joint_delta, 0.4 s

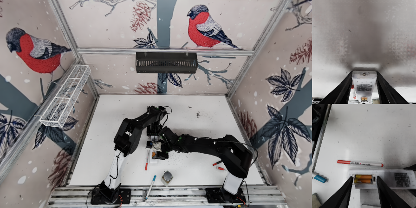R joints 52 106 62 -13 -22 -30, 213 77 47, -1 63 -78, 100 -1 -2, 50. L joints -32 130 103 -68 4 -31, 339 78 15, -14 2 -99, -2 -100 -2, 49. Camera -99 85 884, 64 -2 -76, -1 -100 2

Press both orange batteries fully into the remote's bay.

R500499499494498502501 L495504495539503490457
